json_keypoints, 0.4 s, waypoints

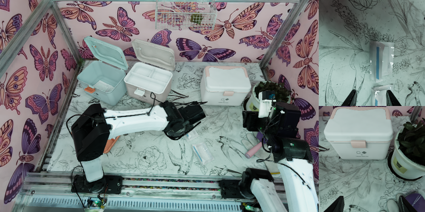R 242 -312 211, 82 0 -57, 1 -100 0, 70. L 219 -34 112, 38 -15 -91, 41 -85 32, 36. Camera -161 37 842, 56 3 -83, 4 -100 -1
{"right": {"points": [143.3, -312.7, 279.1, 241.9, -267.4, 211.1, 242.4, -357.0, 211.2]}, "left": {"points": [173.0, -14.9, 221.5, 230.4, -57.2, 121.1, 207.4, -9.8, 103.4]}}

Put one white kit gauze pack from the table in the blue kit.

{"right": {"points": [143.3, -312.7, 279.1, 241.9, -267.5, 211.0, 242.3, -357.1, 211.0]}, "left": {"points": [205.3, -57.6, 161.8, 257.4, -87.7, 54.2, 232.6, -38.0, 43.2]}}
